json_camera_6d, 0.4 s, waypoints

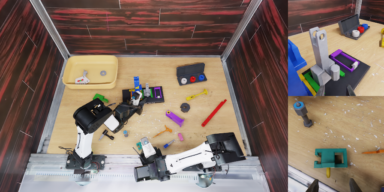R 15 275 884, -27 -23 94, 91 -38 17, 40. L -5 15 1026, 63 -58 52, 77 55 -32, 28. Camera 981, -1 -49 -87
{"right": {"position": [0.015, 0.275, 0.884], "rotation": [-0.319, -0.896, -0.309, 0.909, -0.381, 0.169], "gripper": 0.040}, "left": {"position": [-0.005, 0.015, 1.026], "rotation": [0.095, -0.600, -0.795, 0.772, 0.549, -0.321], "gripper": 0.028}}

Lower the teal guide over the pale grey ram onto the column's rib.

{"right": {"position": [-0.001, 0.272, 0.906], "rotation": [-0.316, -0.897, -0.309, 0.901, -0.386, 0.199], "gripper": 0.040}, "left": {"position": [-0.005, 0.015, 1.026], "rotation": [0.095, -0.599, -0.795, 0.772, 0.549, -0.321], "gripper": 0.028}}
